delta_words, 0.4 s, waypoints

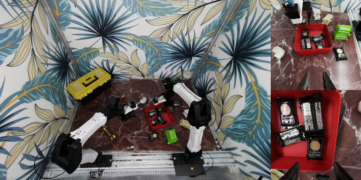R 236 790 480, -18 98 -8, -31 3 95, 59. L 8 721 360, 83 54 15, 19 -1 -98, 22. Camera 895, 2 78 62, 100 -2 0

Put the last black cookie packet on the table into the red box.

R right 153 down 28 away 65 cw 7 tipleft 1 open 1 L right 0 tipaway 0 open 1
